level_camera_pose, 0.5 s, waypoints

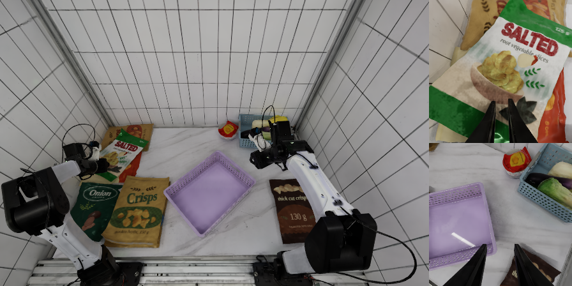R 172 607 433, -28 83 48, 88 2 48, 46. L -553 745 490, -7 80 60, 99 -1 12, 16. Camera 801, 0 76 65, 100 0 0
R543652358472583548588502548046 L362686372493580560599499512016

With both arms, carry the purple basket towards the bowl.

R530656363458578545574501567046 L367673369492580559599500514015
